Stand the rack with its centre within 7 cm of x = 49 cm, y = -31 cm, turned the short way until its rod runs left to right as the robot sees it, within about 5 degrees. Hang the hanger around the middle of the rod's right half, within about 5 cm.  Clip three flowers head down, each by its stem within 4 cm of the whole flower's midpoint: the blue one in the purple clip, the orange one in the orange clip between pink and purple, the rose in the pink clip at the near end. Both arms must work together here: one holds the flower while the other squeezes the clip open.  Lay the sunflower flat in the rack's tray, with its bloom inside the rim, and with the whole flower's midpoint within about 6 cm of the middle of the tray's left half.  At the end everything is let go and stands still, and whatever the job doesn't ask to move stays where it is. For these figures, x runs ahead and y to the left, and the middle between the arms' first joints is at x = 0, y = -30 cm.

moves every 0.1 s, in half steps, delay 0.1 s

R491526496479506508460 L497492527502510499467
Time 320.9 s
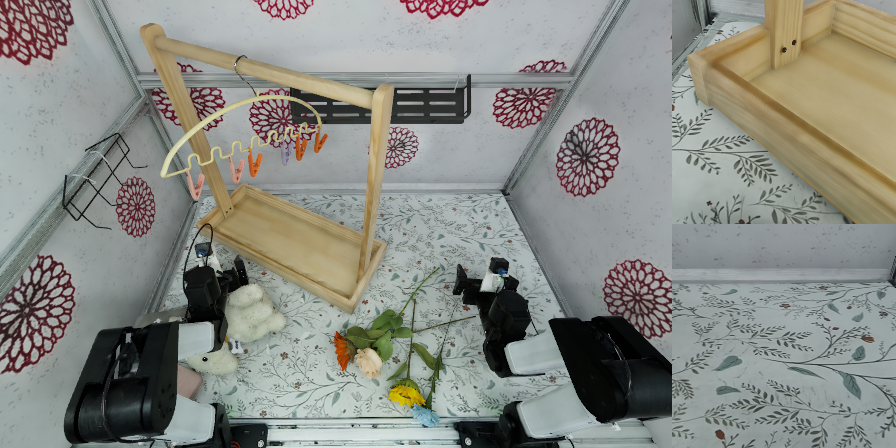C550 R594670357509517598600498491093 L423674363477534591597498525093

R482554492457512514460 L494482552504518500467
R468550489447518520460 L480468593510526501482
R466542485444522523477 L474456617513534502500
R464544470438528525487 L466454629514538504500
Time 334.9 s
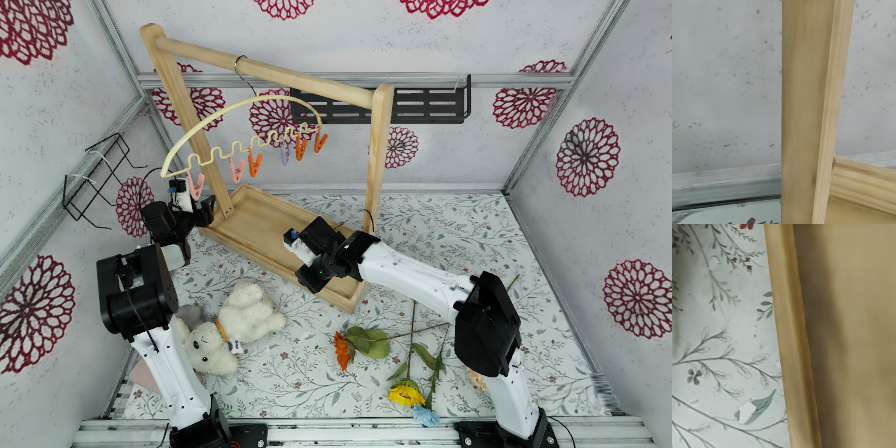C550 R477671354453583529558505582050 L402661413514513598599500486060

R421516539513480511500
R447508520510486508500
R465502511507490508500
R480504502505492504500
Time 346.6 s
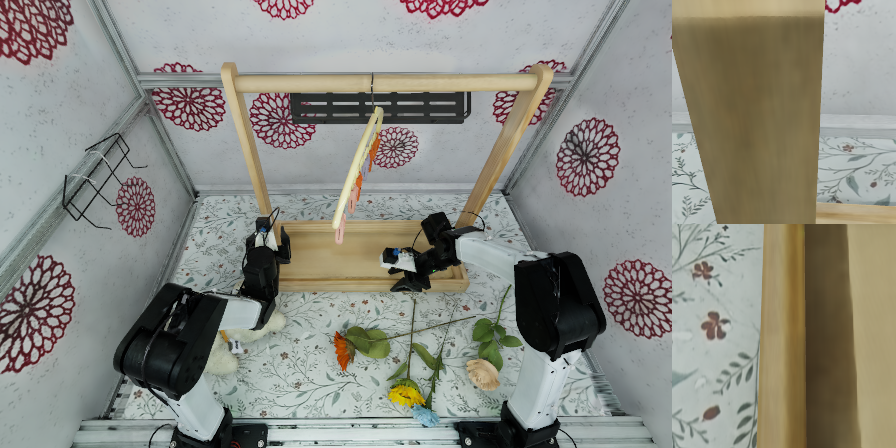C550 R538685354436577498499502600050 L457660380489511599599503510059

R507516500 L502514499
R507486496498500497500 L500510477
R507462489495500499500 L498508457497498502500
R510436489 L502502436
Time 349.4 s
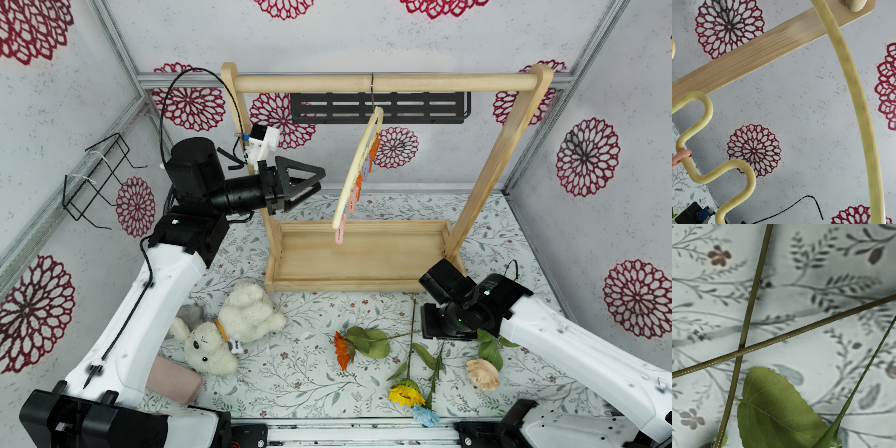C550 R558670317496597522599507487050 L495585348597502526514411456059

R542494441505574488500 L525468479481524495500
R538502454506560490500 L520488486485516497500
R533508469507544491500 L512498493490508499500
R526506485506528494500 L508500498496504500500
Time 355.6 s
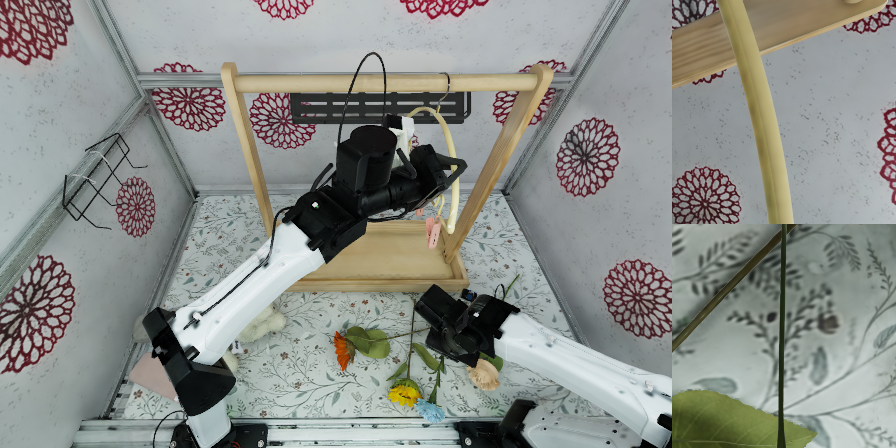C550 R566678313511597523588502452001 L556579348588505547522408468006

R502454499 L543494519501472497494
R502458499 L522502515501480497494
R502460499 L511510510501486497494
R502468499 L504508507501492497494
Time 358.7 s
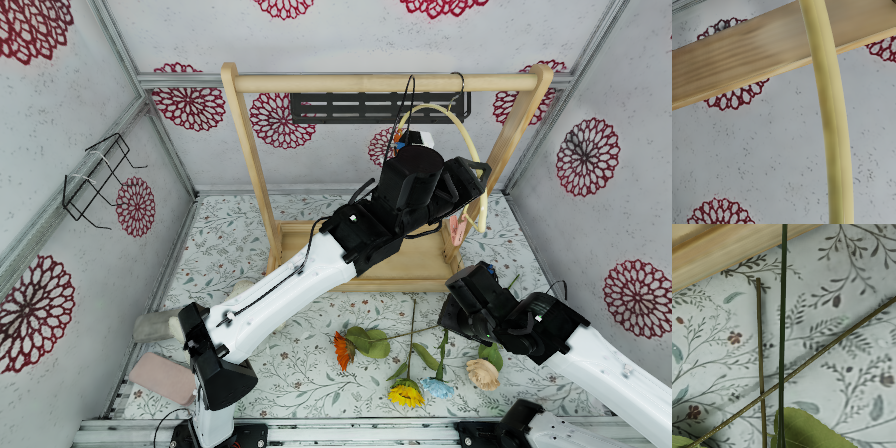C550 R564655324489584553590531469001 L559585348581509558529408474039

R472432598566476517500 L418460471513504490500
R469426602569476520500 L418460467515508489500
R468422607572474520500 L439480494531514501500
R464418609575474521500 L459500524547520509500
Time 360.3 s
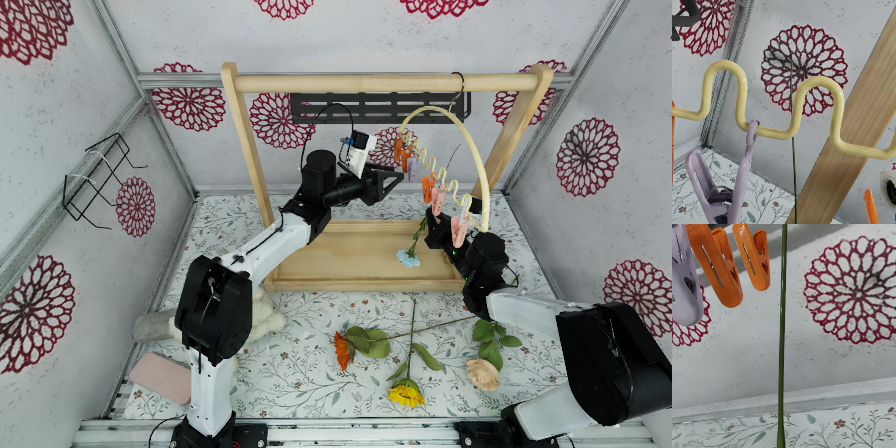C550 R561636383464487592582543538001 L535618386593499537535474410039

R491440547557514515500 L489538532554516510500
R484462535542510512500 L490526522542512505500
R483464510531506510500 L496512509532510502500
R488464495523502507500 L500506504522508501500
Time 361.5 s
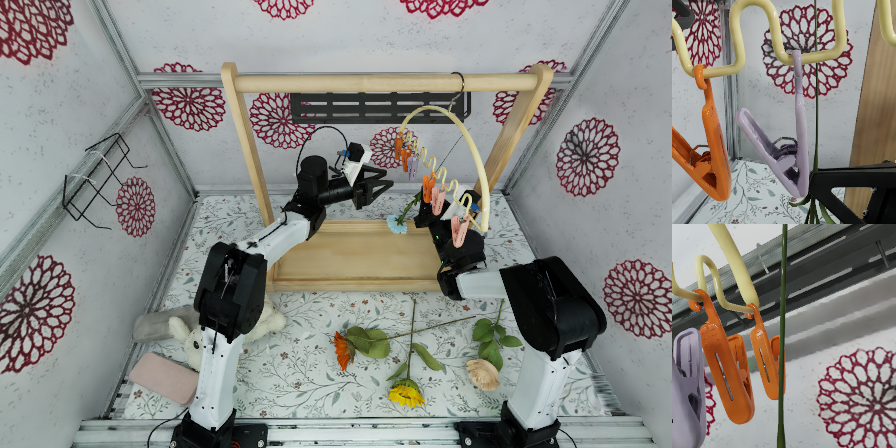C550 R559630390473462588582538542001 L533624391595495529529498404039

R501506502
R501506502
R500506500
R500504500
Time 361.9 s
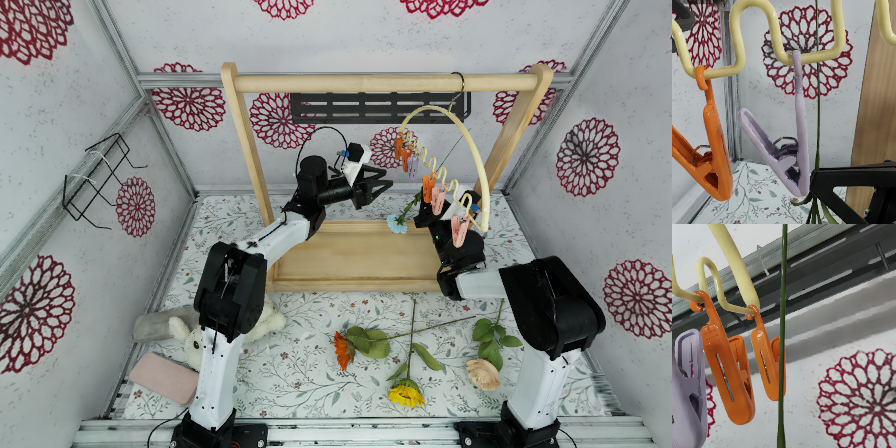C550 R559630390473462588582538542001 L533624391595495529529499404039

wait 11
L514502501486500499506
L527502503472502500506
L540502505460502498500
L550506506452502498500
L557524511451500499500
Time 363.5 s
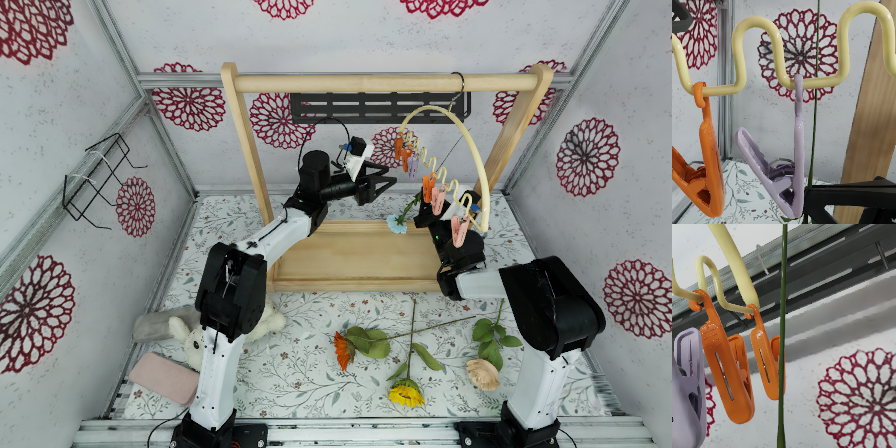C550 R559630390473462588582538542001 L536619391596496528527489404044

L560538518453500502500
L559540526463498503500
L557536527474496504500
L540532521481496504500
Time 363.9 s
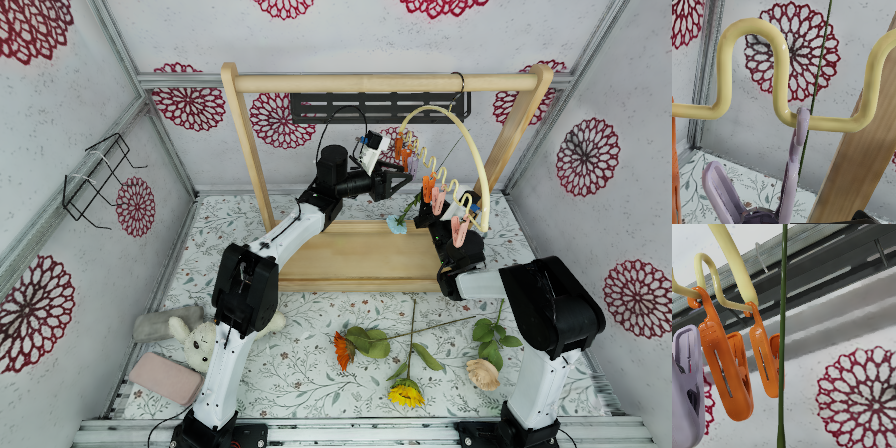C550 R559631390473462588582538542001 L546621392596500527526474407044

L528514521488496503500
L518494522490496503500
L510474524494496501500
L504470523492496502500
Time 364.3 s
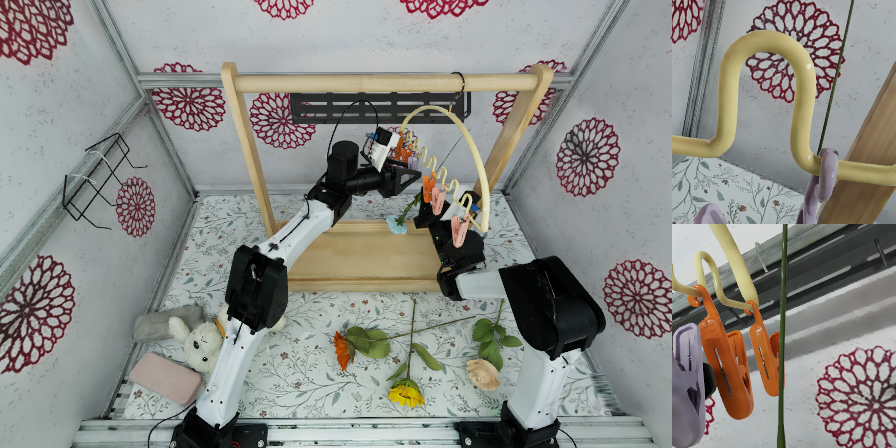C550 R559631390473462588582538542001 L549619395596502527527471408044

L503484517494498501500
L504506511492498502500
L505532509489498504500
L506540510489498504500
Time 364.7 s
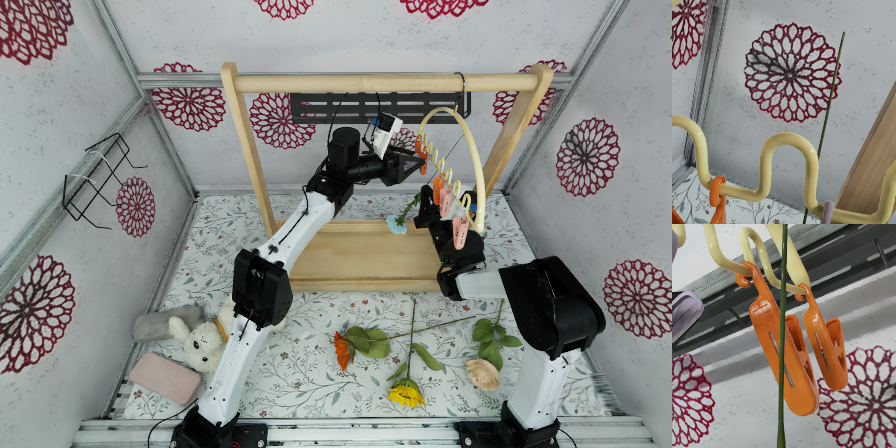C550 R559631390473462588582538542001 L550612395596500528527473408044

L506536510490498503500
L506532510490498503500
L505530509493498504500
L502524508495498503500
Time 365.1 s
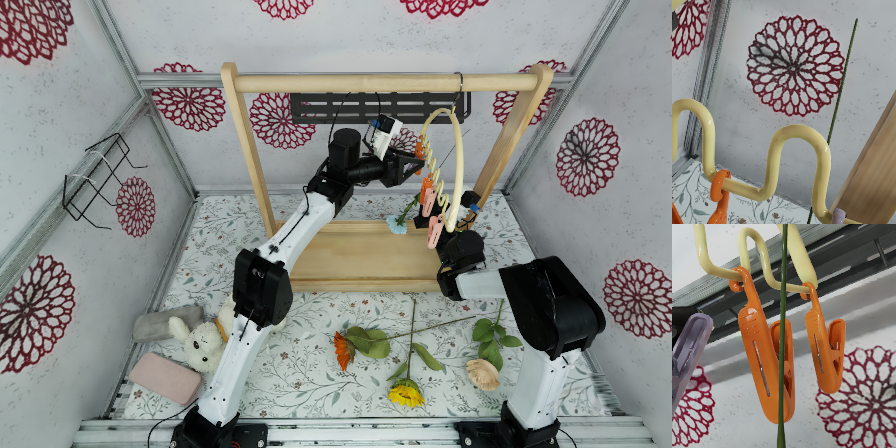C550 R559631390473462588582538542001 L550615396596502528527470409044

L500510504
hold
hold
hold
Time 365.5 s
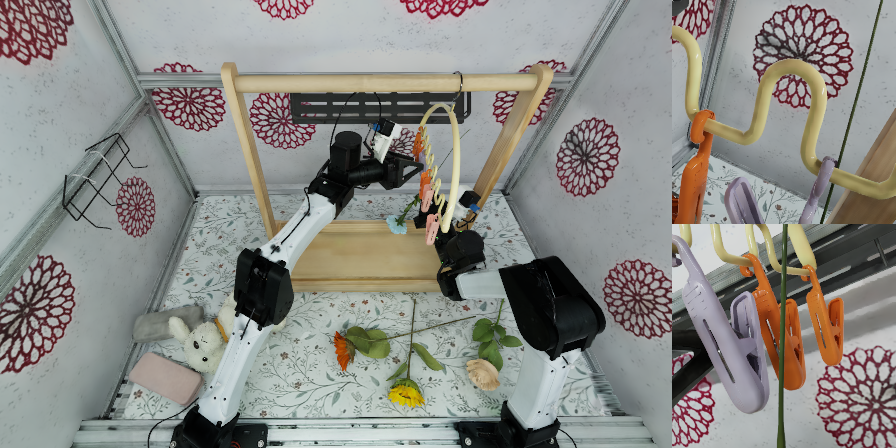C550 R559631390473462588582538542001 L550617397596504529528469409044

hold
hold
hold
hold
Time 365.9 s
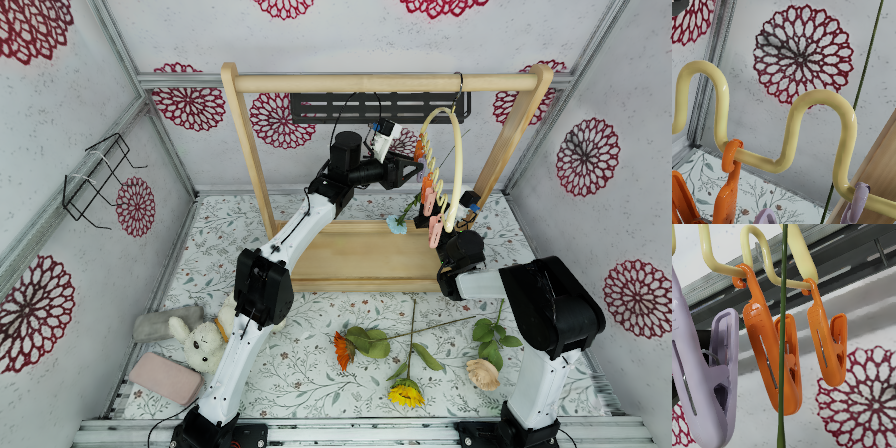C550 R559631390473462588582538542001 L550617397596504529529469409044

hold
hold
hold
hold
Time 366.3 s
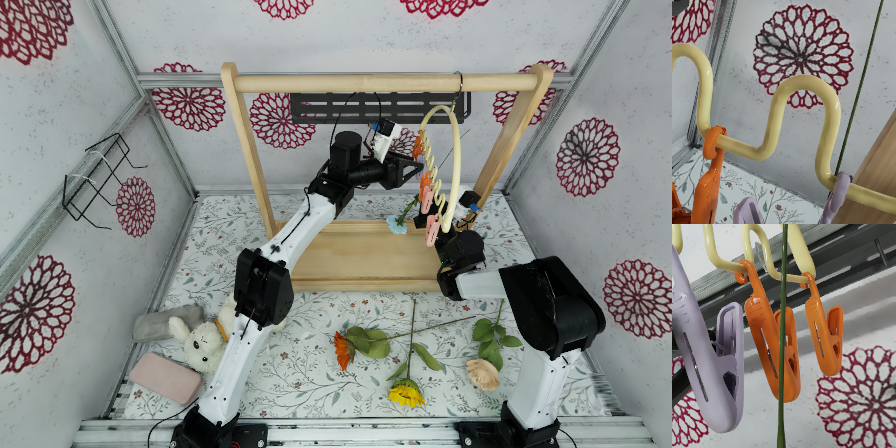C550 R559631390473462588582538542001 L550617397596504529529469409044

hold
hold
hold
hold
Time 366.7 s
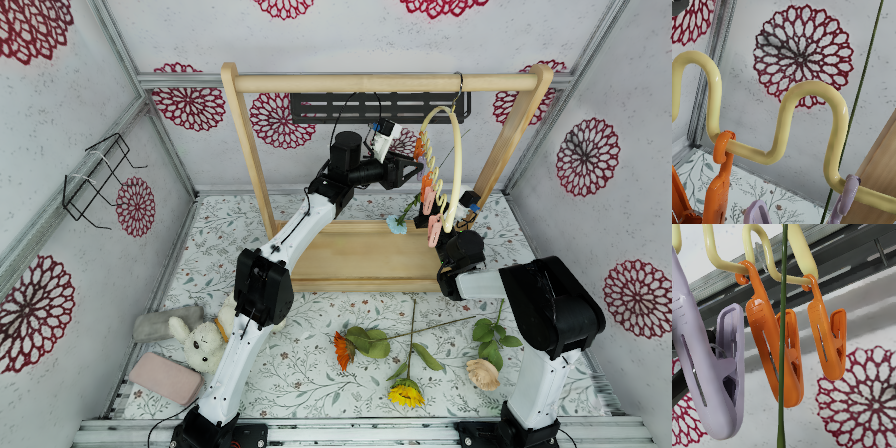C550 R559631390473462588582538542001 L550617397596504529529469409044

hold
hold
hold
hold
hold
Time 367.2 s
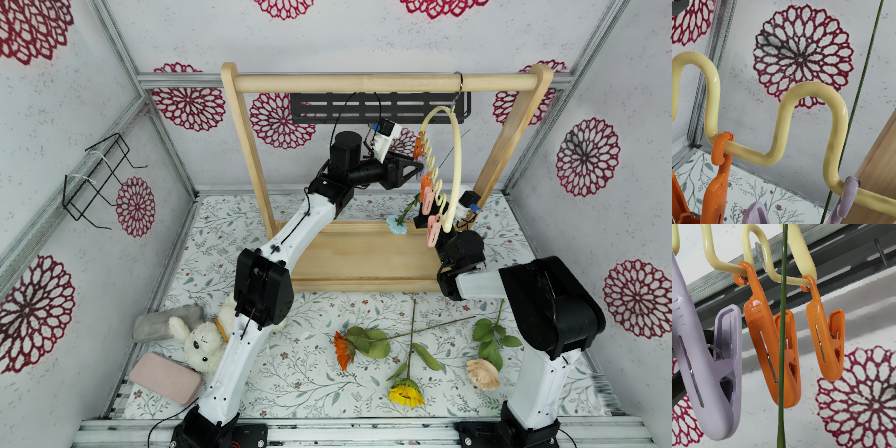C550 R559631390473462588582538542001 L550617397596504529529469409044

hold
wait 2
L479494492499502498495
L459490482499504498495
L445470453482508497500
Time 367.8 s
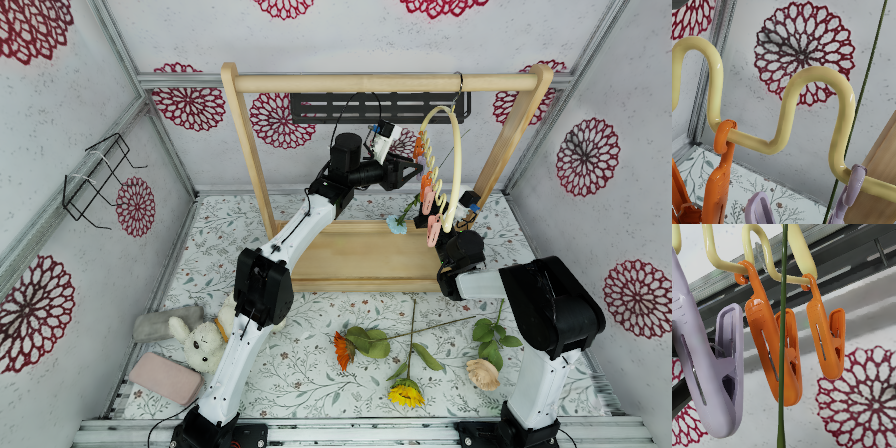C550 R559631390473462588582538542001 L549624397596507529529465411040

L431416427473510490500
L443366399465512484500
L462348381457516481500
L478366371449518484500
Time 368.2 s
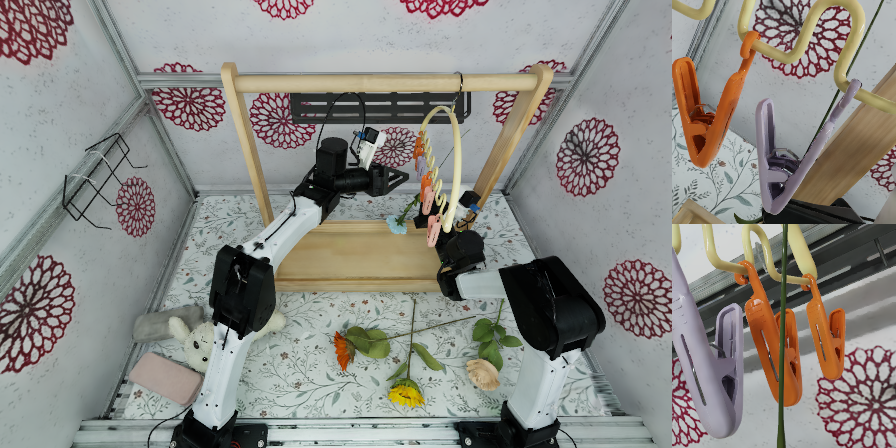C550 R559631390473462588582538542001 L540614388596509526526447419040

L485400372437520488500
L491424362429518490500
L491428354425518491500
L487412352431514489500
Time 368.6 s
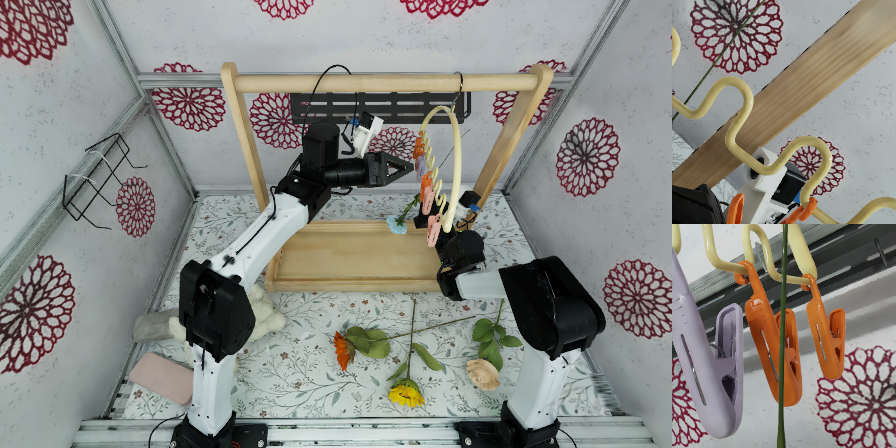C550 R559631390473462588582538542001 L539602370598509517517424438040

L485390356438510485500
L488390377451508487500
L491406401461508488500
L496430433472506491500
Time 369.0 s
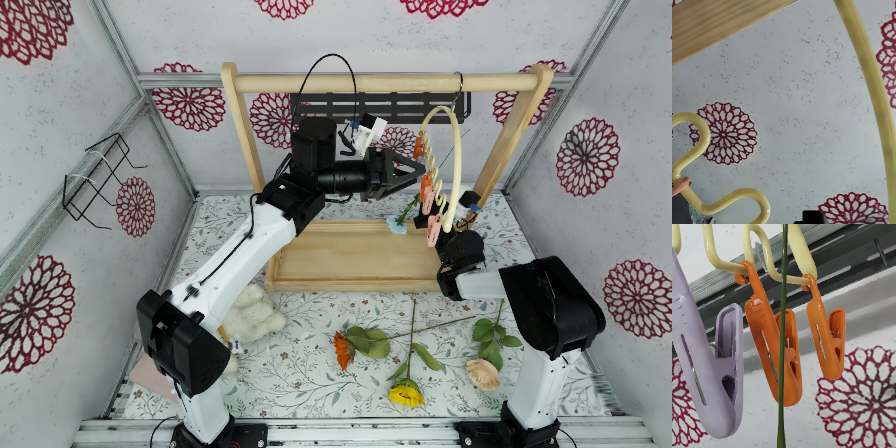C550 R559631390473462588582538542001 L538588353599505510509411456040

L498444453480504493500
L496454465490504494500
L492458470497502495500
L489464477
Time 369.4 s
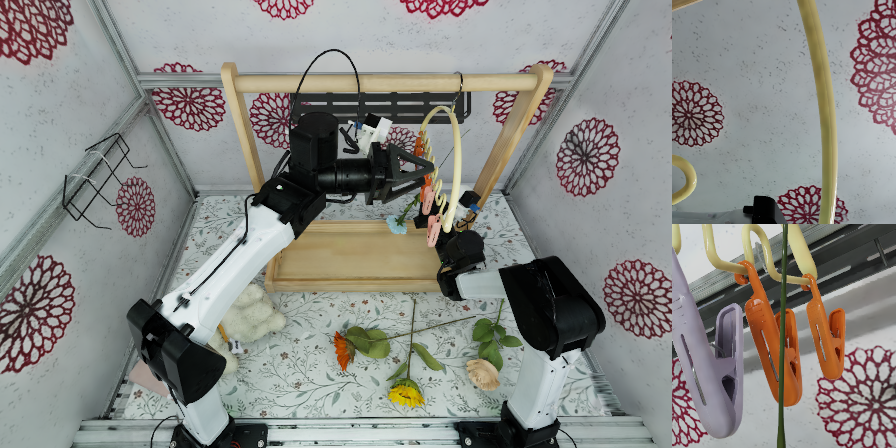C550 R559631390473462588582538542001 L539583348600504507506406466040

L490466478
L490466478
L490466478
L490468478505500497500
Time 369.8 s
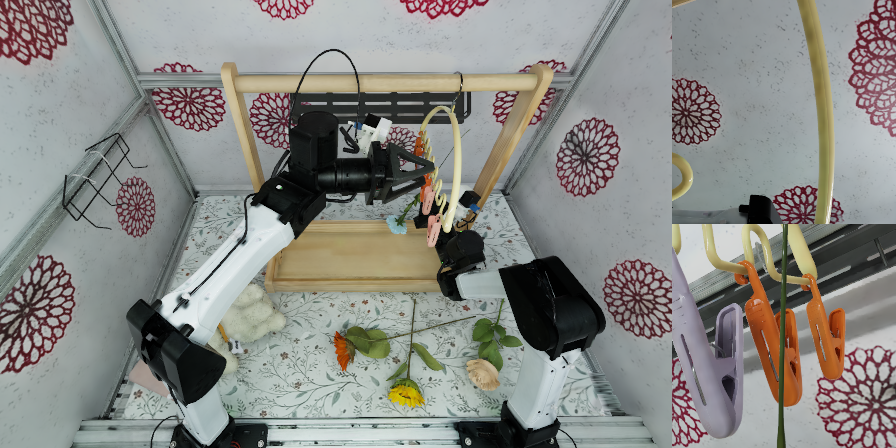C550 R559631390473462588582538542001 L539582347600504507506406467040

L492474482
L495484491
hold
L504510507
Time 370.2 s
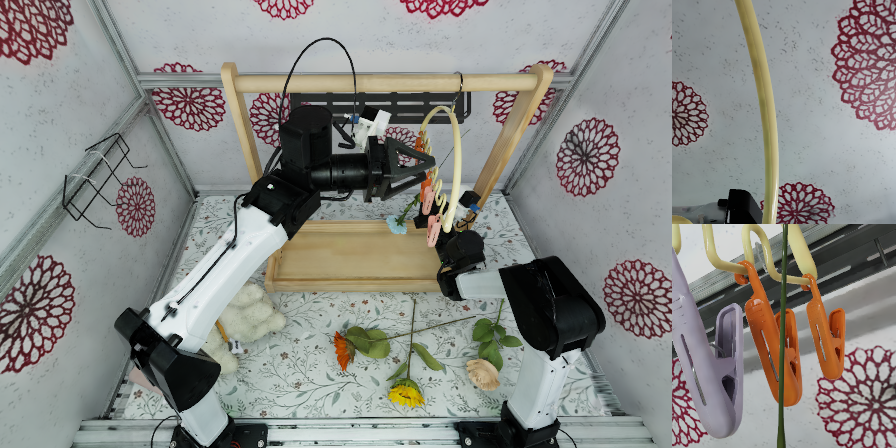C550 R559631390473462588582538542001 L537577344600501507504407464040

L504512507
L504512507
L504510507
L504510507
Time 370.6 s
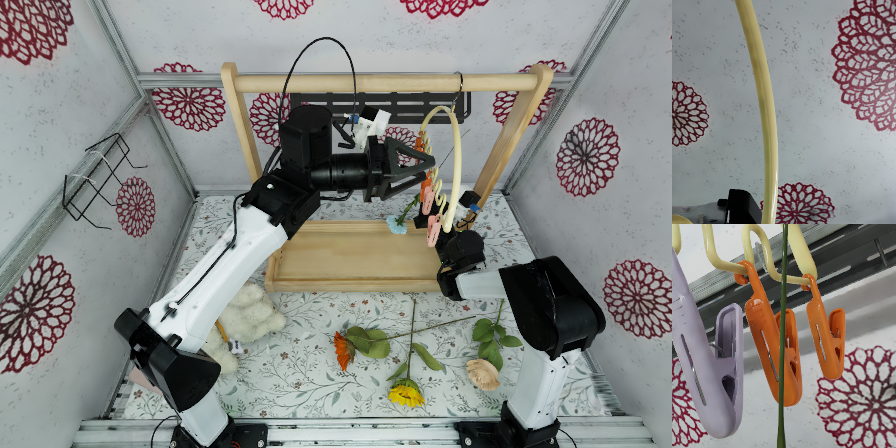C550 R559631390473462588582538542001 L537577344600502507504406465040

L503510505
L503510505
L503510505
L503510505
L503508505
L503508505
L503508505
L502506503
L501504502
hold
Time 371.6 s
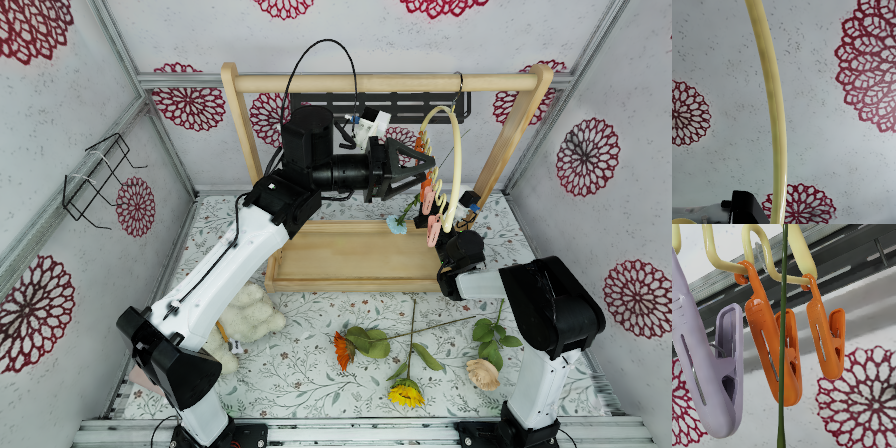C550 R559631390473462588582538542001 L538578345600502507505406465040

hold
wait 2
L520498502
L540498505
L557494506502502499500
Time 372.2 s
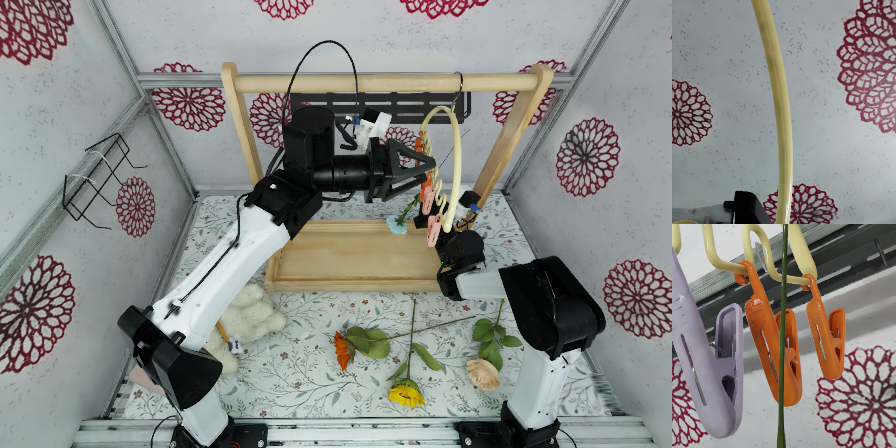C550 R559631390473462588582538542001 L540580345600503507505406466040

L560488504
L551482505506498499500
L544480504506498499500
L524484502
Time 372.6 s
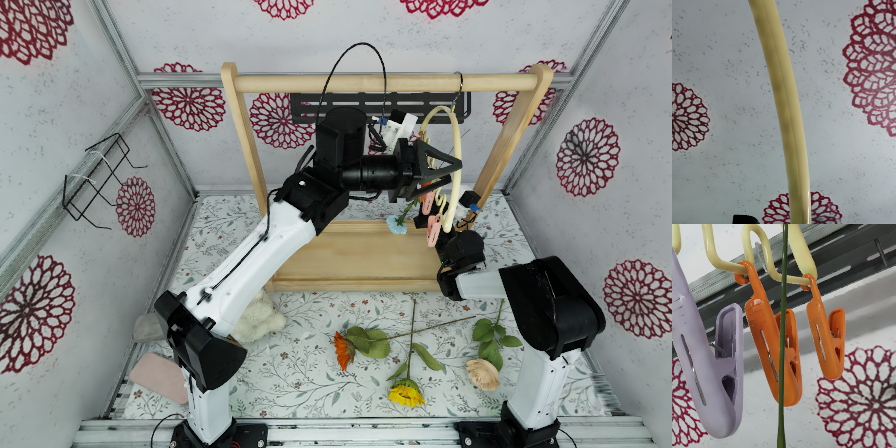C550 R559631390473462588582538542001 L551580346600503505504407464040

L508488502
L498490501
L496488500
L496486498
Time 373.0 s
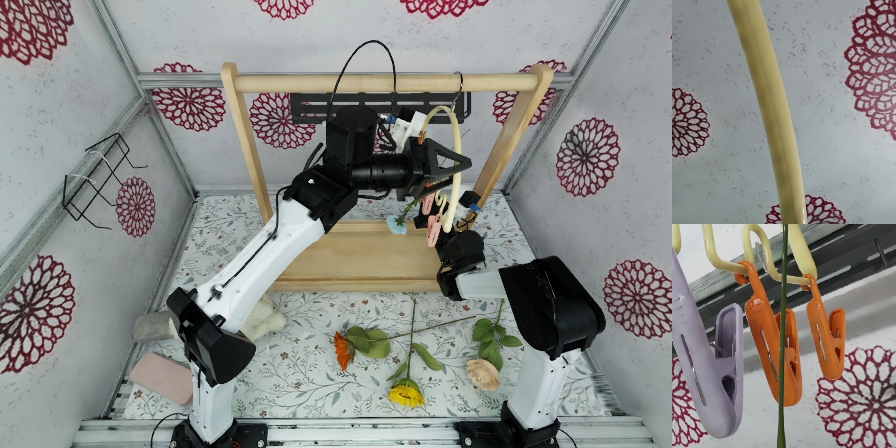C550 R559631390473462588582538542001 L553580346600503506505407464040

L496486498
L497488499
L497492499
hold
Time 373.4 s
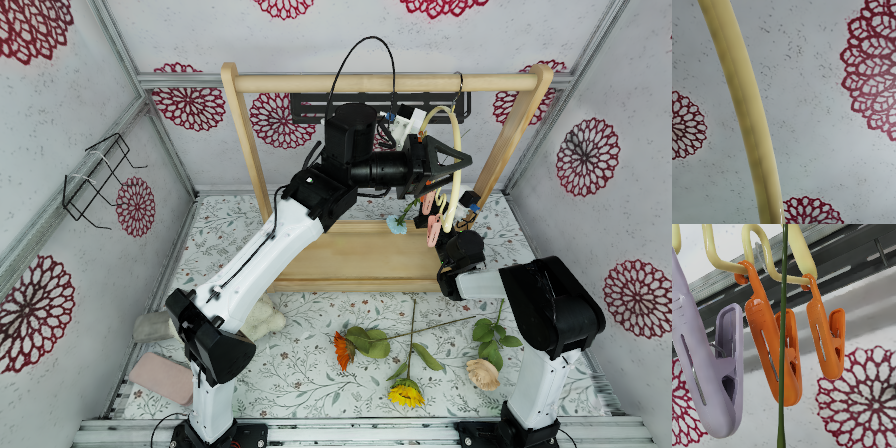C550 R559631390473462588582538542001 L552578346600502506504407463040

hold
L501502502498500501460
L500502500498500501460
L500502500500500500483
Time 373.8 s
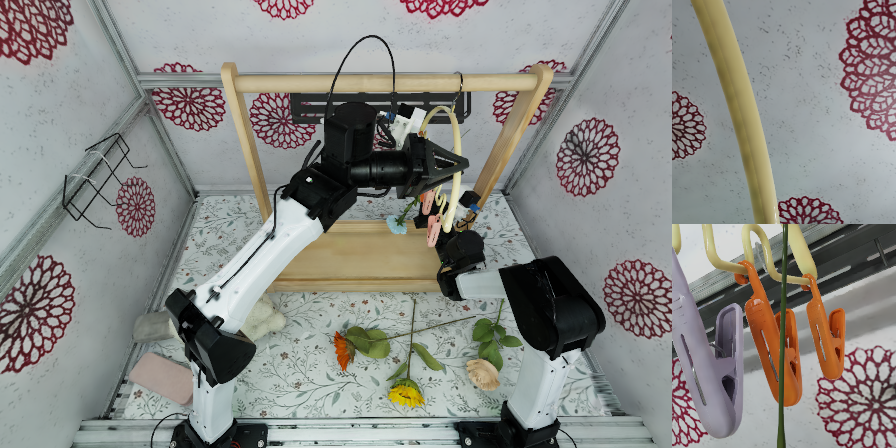C550 R559631390473462588582538542001 L552579346600503506505407464012

L499494498503500498494
L498494497501500497494
L498494497501500497494
L499494498
L499494498
L498492497
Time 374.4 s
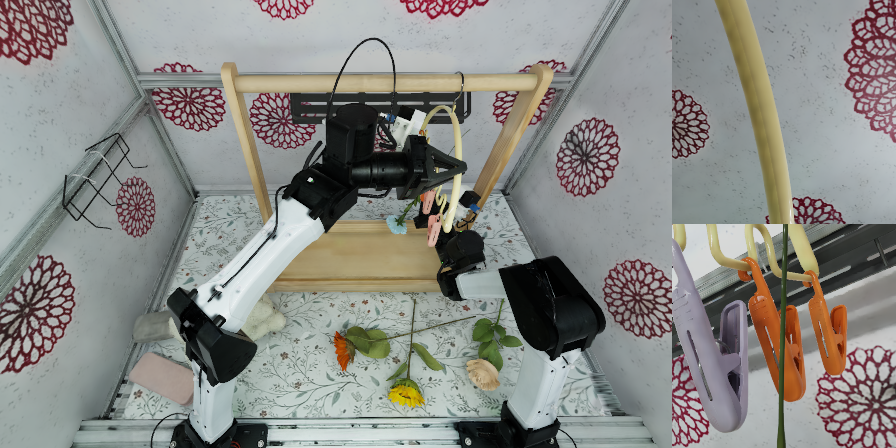C550 R559631390473462588582538542001 L553579347600503506505407464006

L498494497
L496494498
L496494498
L495494496
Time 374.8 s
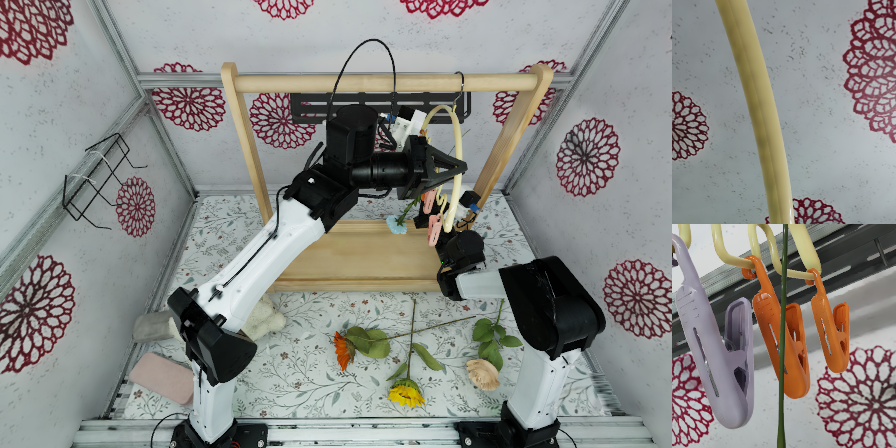C550 R559631390473462588582538542001 L553579347600503506505407464006

L497494495
L497494495
L497494495
L495494496
L496494498
L498496497
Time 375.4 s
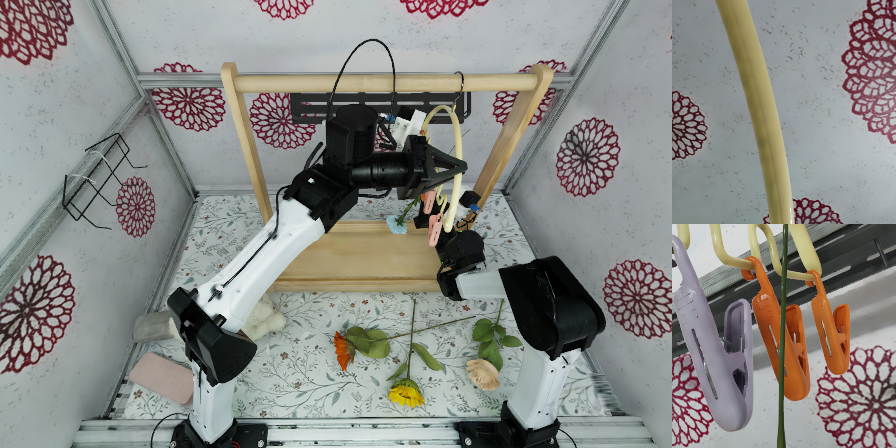C550 R559631390473462588582538542001 L553579347600502506505407465006

L498496497
L499496498
L499496498
L499496498
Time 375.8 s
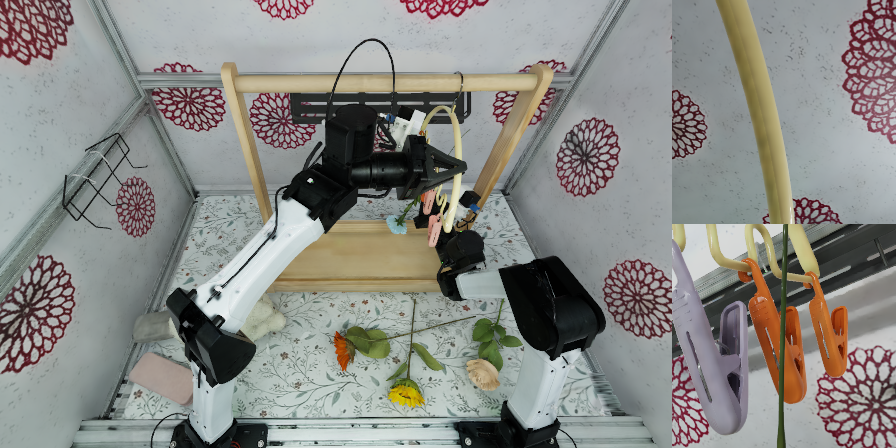C550 R559631390473462588582538542001 L552579347600503507505407465006

hold
L499496498
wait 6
L503490501503496501494
L506484499503492501494
L514486501502482499494
L526496505502476499494
L535506512500466500494
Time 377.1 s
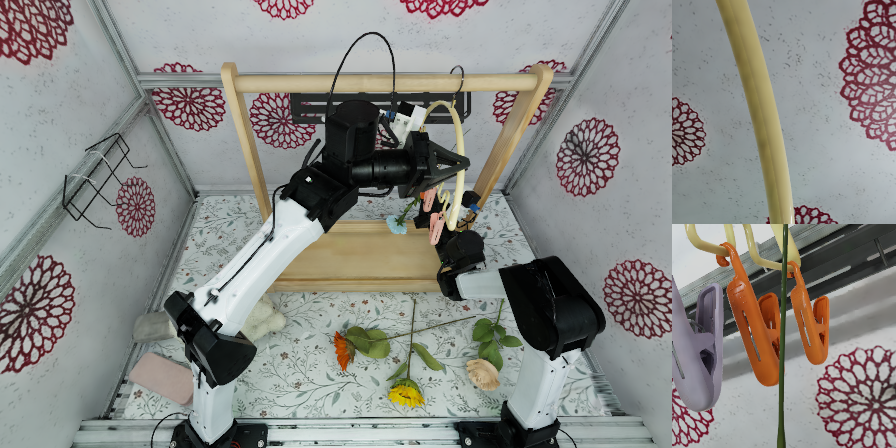C550 R559631390473462588582538542001 L554576345599503512507407464006

L534506519500460500494
L532506523501458502494
L531506526501458502494
L526512524503466501494
